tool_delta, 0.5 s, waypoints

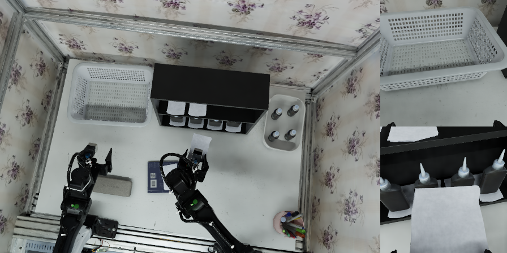R 34 1282 186, 23 46 86, 96 4 -28, 66. L -328 1286 208, 18 42 89, 98 0 -20, 75. Camera 1481, 1 97 23, 100 -1 0

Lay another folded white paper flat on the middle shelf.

R582527516512507494499 L500500500500500500499
